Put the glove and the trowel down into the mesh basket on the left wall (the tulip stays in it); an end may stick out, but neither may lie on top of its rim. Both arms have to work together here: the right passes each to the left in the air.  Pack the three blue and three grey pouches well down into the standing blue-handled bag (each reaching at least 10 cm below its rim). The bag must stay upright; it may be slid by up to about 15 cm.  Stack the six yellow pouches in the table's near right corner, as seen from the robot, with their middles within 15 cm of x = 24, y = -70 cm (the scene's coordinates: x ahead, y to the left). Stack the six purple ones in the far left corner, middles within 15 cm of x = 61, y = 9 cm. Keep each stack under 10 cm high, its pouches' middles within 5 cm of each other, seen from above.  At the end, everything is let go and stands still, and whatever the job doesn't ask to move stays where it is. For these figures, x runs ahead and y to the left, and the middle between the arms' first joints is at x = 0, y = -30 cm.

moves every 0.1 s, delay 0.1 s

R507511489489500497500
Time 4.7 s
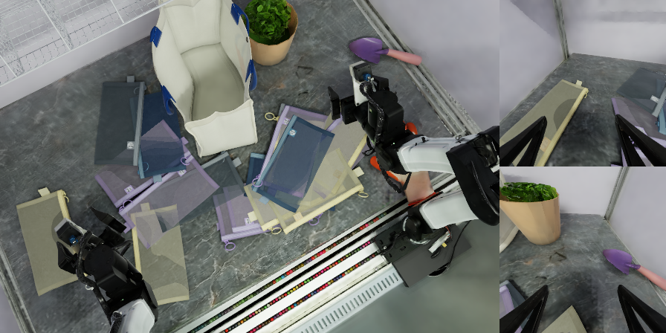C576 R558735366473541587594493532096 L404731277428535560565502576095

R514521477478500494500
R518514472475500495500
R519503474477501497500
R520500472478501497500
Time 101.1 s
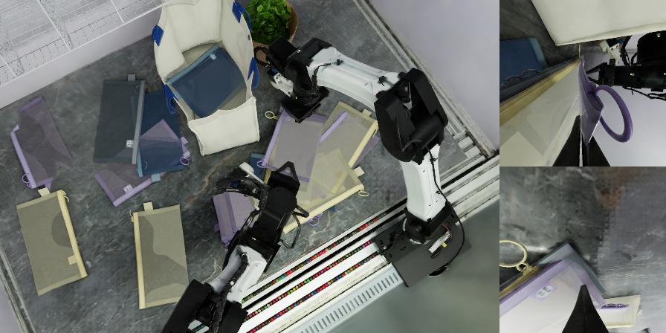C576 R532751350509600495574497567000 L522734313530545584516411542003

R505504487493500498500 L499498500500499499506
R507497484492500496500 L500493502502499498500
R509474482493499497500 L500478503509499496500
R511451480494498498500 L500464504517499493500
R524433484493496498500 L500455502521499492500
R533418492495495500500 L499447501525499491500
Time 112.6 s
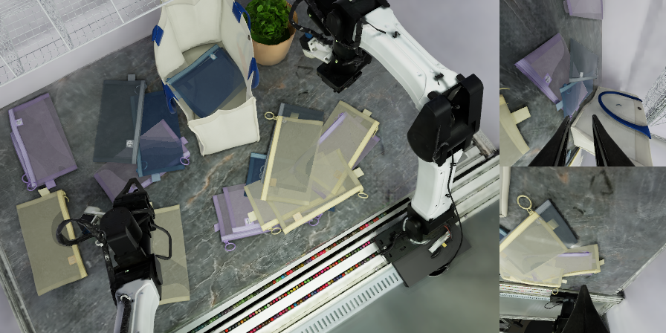C576 R549721354509599490574500568000 L438731300482552583492415552031

R448552487504500504500 L567509482498504497506
R442556484504498504500 L566509482498504497506
R451556485503499504500 L565508482498504498500
R460555487502499504500 L564508482499505498500
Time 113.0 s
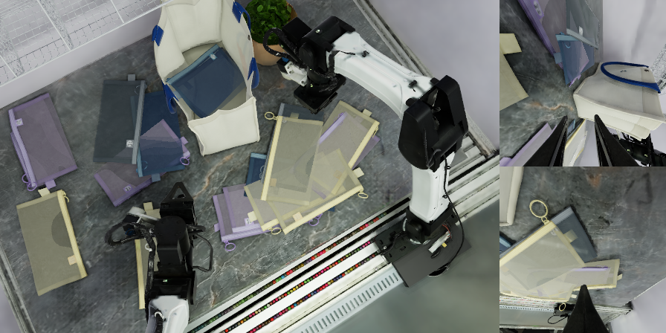C576 R536734347510599492570498571000 L464729297493551586498414551037

R476544493501500503500 L564508481499505499500
R487534499500500502500 L562508482499505499500
R492526503 L563506483499505499500
R495523502 L563505485500505499500
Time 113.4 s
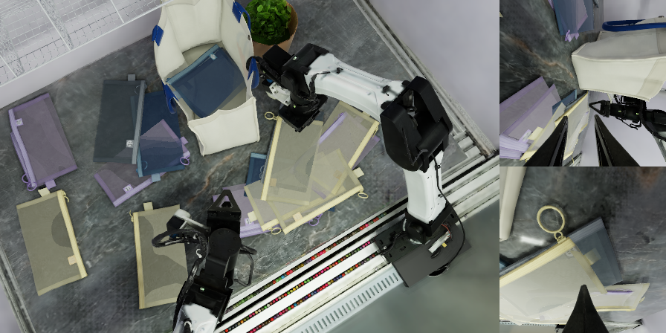C576 R531746343510599493568498573000 L489728292506549587505413549037

R498521499499501500500 L568505485499507499500
R500521496 L572504485499509499500
R500517497 L546504490499505499500
R499513499 L518507496
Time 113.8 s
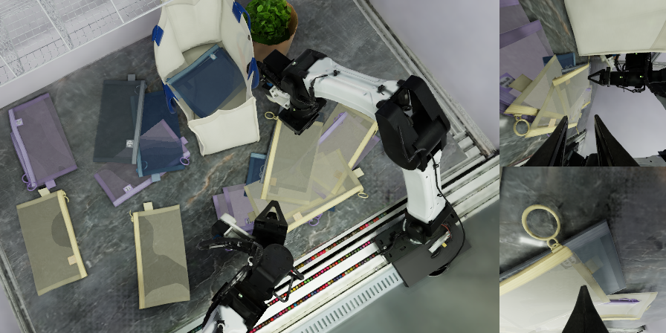C576 R531750342510599493569498573000 L515727286520548585512412546037

R499511499 L496509501498496501500
R499510499 L494510502498496501500
R499510499 L495510501498496501500
R499510499 L495510501498497501500
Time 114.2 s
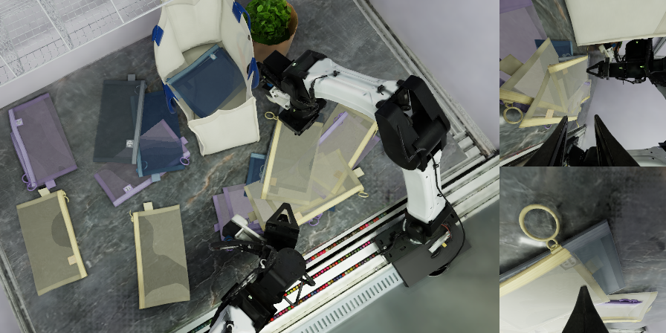C576 R531751342510599493569498573000 L518727286521547585512412546037

R499510499 L496508501498497501500
R499510499 L497505501
R500509498 L498503501
R500509498 L499502500
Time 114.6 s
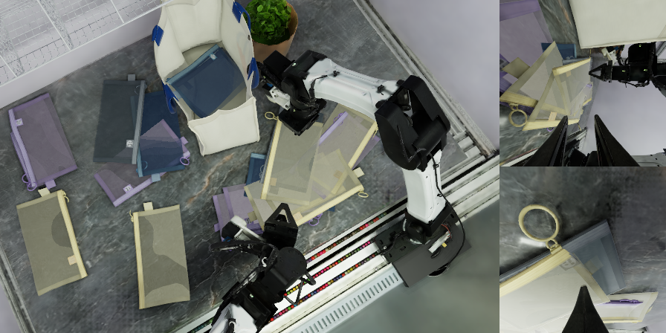C576 R531751342510599493569498572000 L517729286519549585511413548037

R500509498
R500509498
R500509498
R500509498
R500509498
R500509498
R500509498
R500509498 L505503508502502499500
R500509498 L510506516504503497500
R500509498 L511512521504503497500
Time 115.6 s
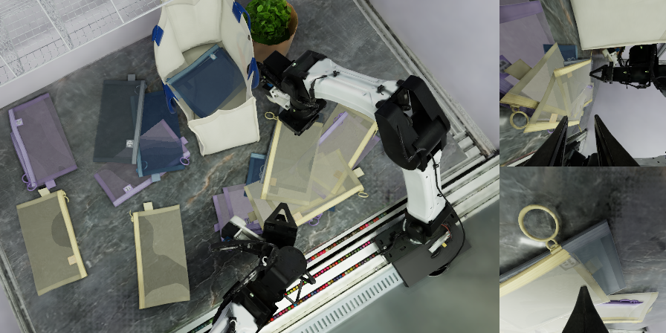C576 R531751342510599493569498572000 L516731287518549585511413548037

R500509498 L514511522504503497500
R500509498 L513507516505503497500
R500509498 L511505510505503497500
R500509498 L508506505504503497500
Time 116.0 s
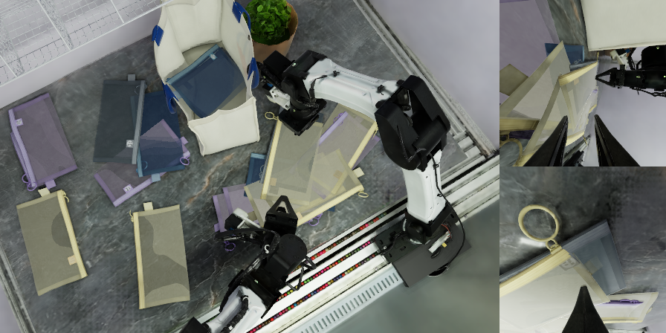C576 R531751342510599493569498572000 L518738292517550585511413549037

R500509498 L506509502504503497500
R500509498 L503516499501503499500
R500509498 L501522496499503501500
R500509498 L500516495499503501500
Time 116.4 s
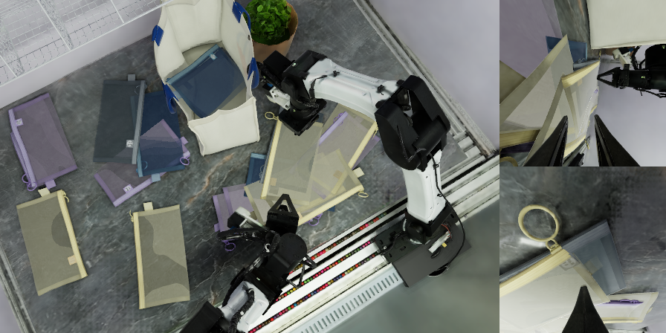C576 R531751342510599493569498572000 L519742293517548586509412547037

R500509498 L500509495500503501500
R500509498 L501508498499504502500
R500509498 L502509502498504502500
R500509498 L504509507498504502500
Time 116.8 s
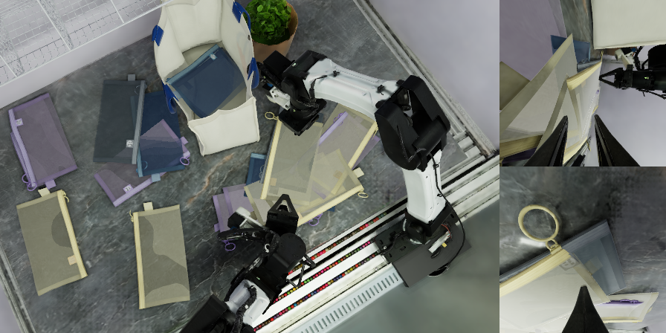C576 R531751342510599493569498572000 L519744294518548586509412547037

R500509498 L505508510498504503500
R500509498 L506509509497504503500
R500509498 L505510508497504504500
R500509498 L504506505496504504500
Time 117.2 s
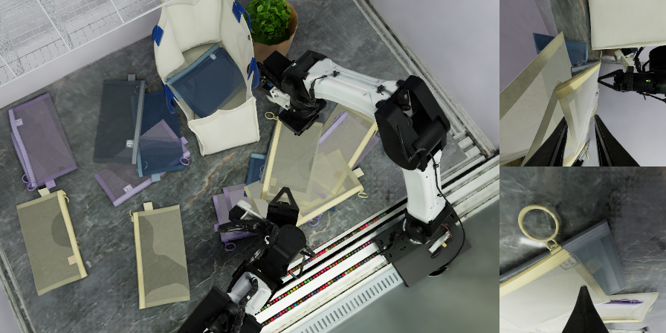C576 R531751342510599493569498572000 L520744298517547586508412546037

R500509498 L503502502496504504500
R500508498 L504491504499504502500
R500508498 L506479507502504500500
R500508498 L507470510510503497495
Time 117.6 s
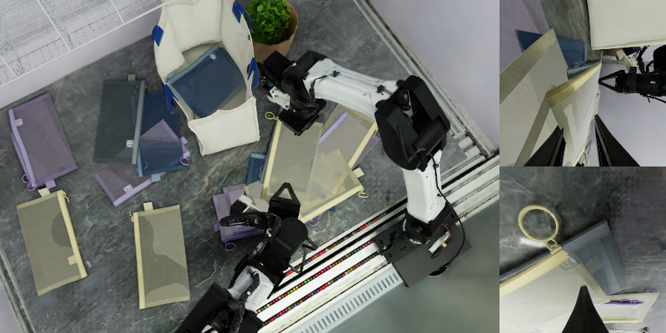C576 R531751342510599493569498572000 L520744300517549585510413548037

R500508498 L508463513519503494495
R500508498 L507472511519503494492
R500509497 L504485507517502496492
R500509497497500499500 L502493504511502498492
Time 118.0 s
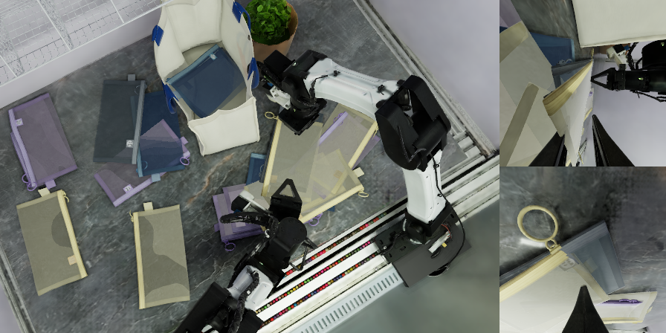C576 R531751343510599493569498572000 L521740303519542589509409541028

R500509497497500499500 L501491503509501498492
R500509497497500499500 L501487502507501498492
R499509497 L501488502506501498492
R499509497 L501490501505501499492
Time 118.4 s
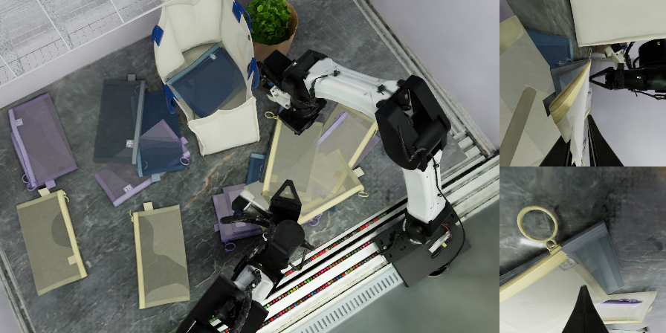C576 R531751343510599493569498572000 L522741303520538590509408537017

R499510497 L500490501505501499493
R499510497 L500492501504501499495
R499510497 L500494500503501499495
R499510497 L501496500502501499495
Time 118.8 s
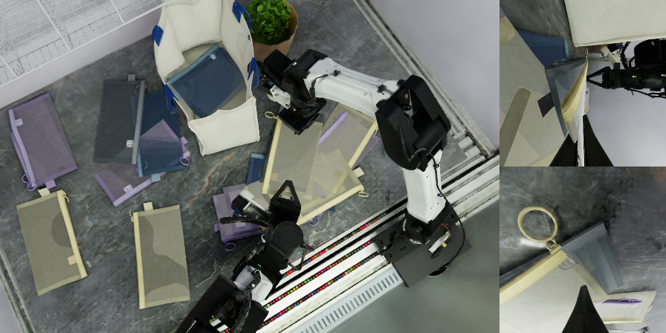C576 R531750343510599493570498572000 L521739303521535591508406534005

R499510496 L501498499
R500511496497499499500 L501501499
R500511496497499499500 L501502498
R499511496497499499500 L501502498
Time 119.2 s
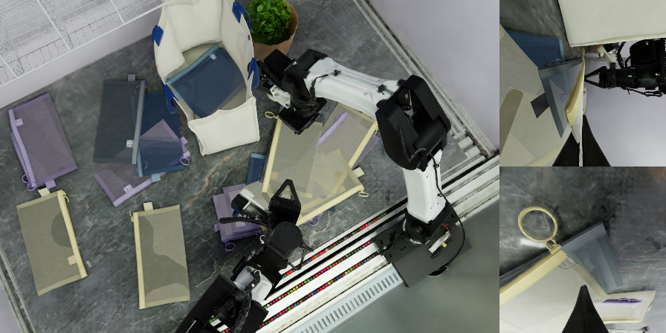C576 R531750343510599493570498572000 L521738304521533592508406532003

R502504493496499498500 L501499499500500500506
R505498491494499496500 L501496500
R504478492496499497500 L501478500506500499500
R503459493497499499500 L501461500512500498500
R502444502503501504500 L501450500515500497500
R500433513510502510500 L501444500517500496500
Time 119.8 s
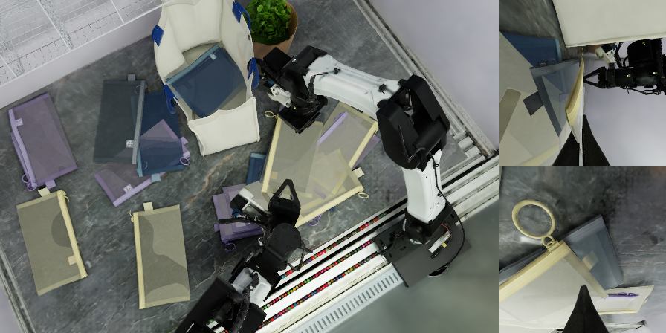C576 R531747342512599491570498572000 L521735303521530593508405529003

R511427526519506517500 L502453502514499495500
R521425537526510522500 L502463502511499496500
R533428540529512524500 L502477502507499497500
R537431539529512524500 L503487500504500499500
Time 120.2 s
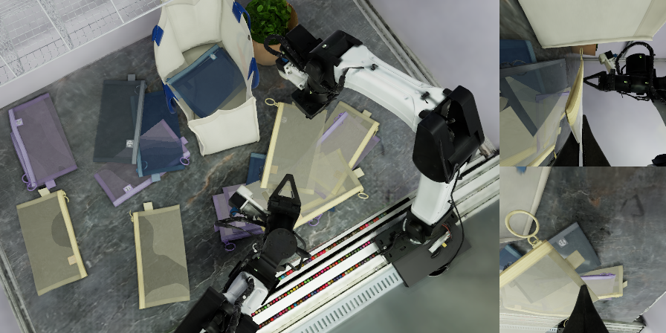C576 R536730349497600506576498565000 L521725304522519596504402518003

R540436533527512521500 L503491500
R543440529526512518500 L502492500
R527456519519507513500 L502493499
R510469512513502508500 L502494499
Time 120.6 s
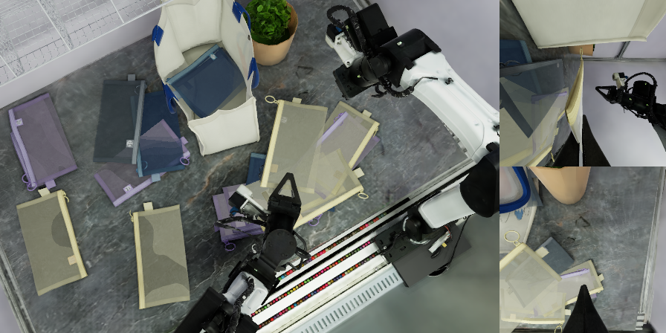C576 R552714357483594531587499550000 L521724304522517596504401517003

R496480508508497505500 L503496499
R493486505506496503500 L502498500
R494487504505497503500
R495487504505497502500
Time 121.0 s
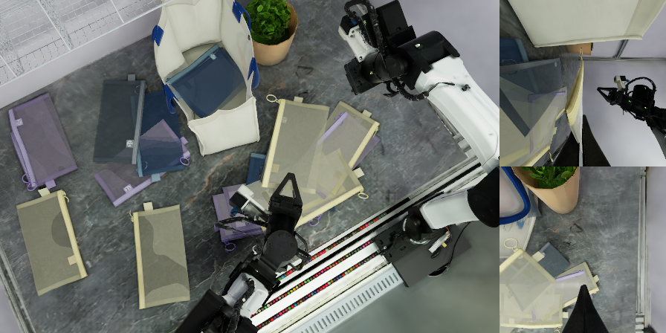C576 R554711359480591536588500548000 L521722304522516596504401516003

R496488503505498502500
R497488503504498502500
R498489502504499502500
R499490501503500501500
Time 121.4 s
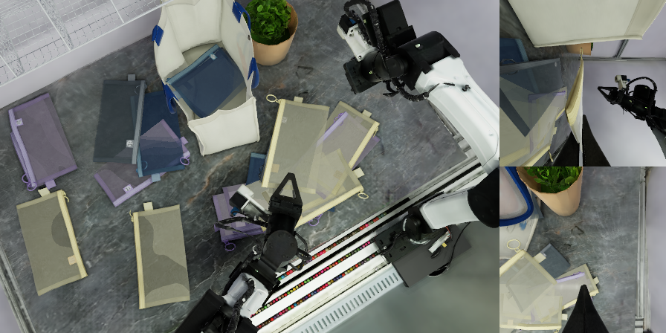C576 R554710359479590537587500550000 L521722304522516596504401516003

R499492502
R499495501
hold
hold
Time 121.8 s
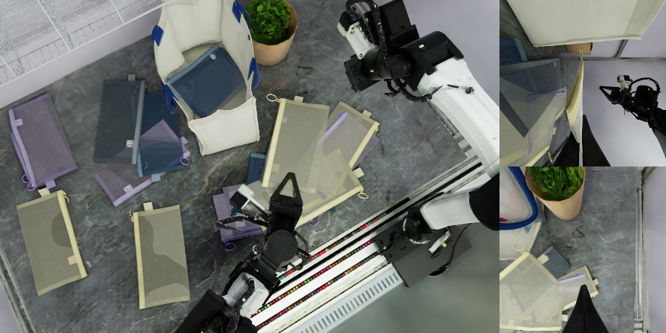C576 R553708360477589539586500551000 L521722304522516596504401515003

R502501500
R502501500
R502501500
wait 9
L527502503496509502500
L554503507492518505500
L575502511493524504500
